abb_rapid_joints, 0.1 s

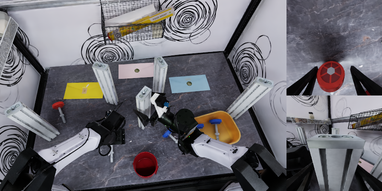R joints 37 93 39 56 -17 1, 343 10 239, 59 81 3, 81 -59 0, 93. L joints -34 92 49 -35 -8 -37, 261 158 35, 24 0 -97, 6 -100 1, 81. Camera 15 4 865, 50 1 -87, -1 -100 -1
T_ROB_R: MoveAbsJ [36.6,93.1,38.8,56.2,-17.4,0.8], vmax, fine, tool0;
T_ROB_R: g_MoveTo 92.8;
T_ROB_L: MoveAbsJ [-34.3,92.2,48.9,-35.1,-8.2,-36.6], vmax, fine, tool0;
T_ROB_L: g_MoveTo 80.7;

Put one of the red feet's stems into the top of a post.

T_ROB_R: MoveAbsJ [37.0,93.6,38.6,56.3,-16.1,0.5], vmax, fine, tool0;
T_ROB_L: MoveAbsJ [-33.6,92.2,47.3,-33.8,-8.3,-35.3], vmax, fine, tool0;
T_ROB_L: g_MoveTo 79.8;
